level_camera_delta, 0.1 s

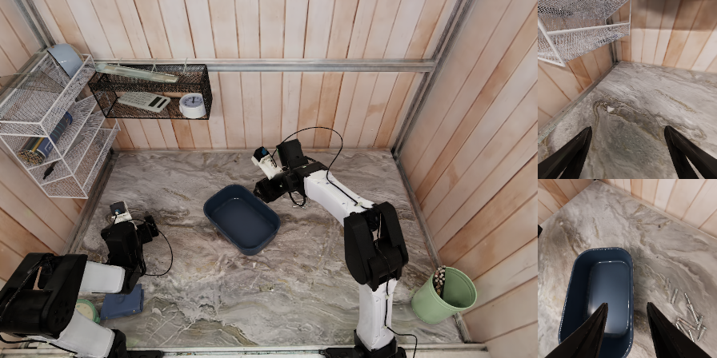R -18 739 573, -56 74 38, 69 16 71, 49. L -416 791 490, -35 32 88, 93 1 37, 86. Camera 883, 0 77 64, 100 0 0

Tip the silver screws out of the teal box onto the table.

done
